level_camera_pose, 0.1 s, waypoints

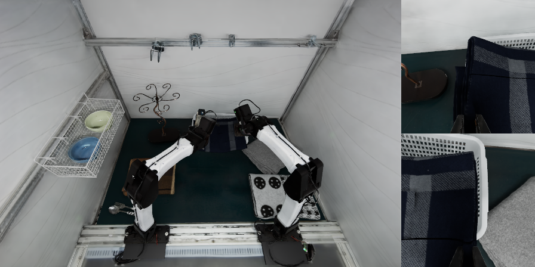R 232 658 578, 14 77 62, 99 -15 -3, 9. L -12 647 578, -12 52 85, 99 16 4, 9. Camera 893, 1 77 64, 100 -1 0
R558664395514577562599485497009 L497662395488552585599516504009

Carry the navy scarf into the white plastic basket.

R559664414509577563599488501000 L502664417495549587598518496000
